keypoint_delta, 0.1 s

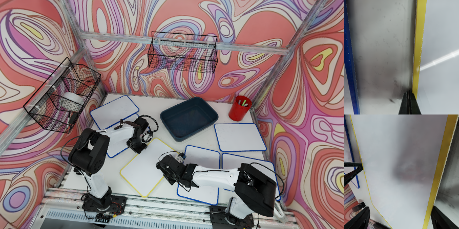R -28 827 292, -48 78 39, 60 62 -50, 79. L -174 868 414, -1 100 1, 77 2 -64, 0. Camera 881, 2 78 63, 100 -3 0

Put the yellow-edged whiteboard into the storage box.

R495475503501489502475482524 L500506506501500498501500498
